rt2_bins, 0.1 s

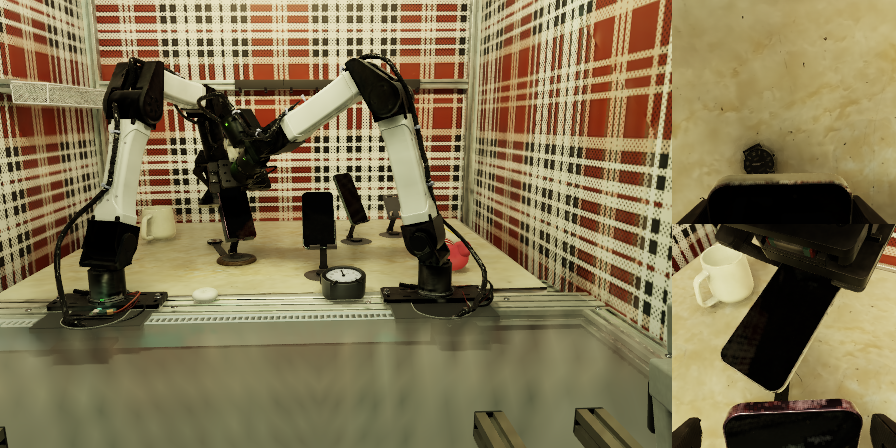R 309 121 176, 77 42 -48, 47 -88 -3, 88. L 460 170 166, 45 -5 -89, -9 -100 1, 71. Camera -896 -86 338, 98 -4 -21, -4 -100 -1

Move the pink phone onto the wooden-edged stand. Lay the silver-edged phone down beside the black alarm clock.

0 127 128 129 128 128 128 0 128 128 128 128 128 128 97
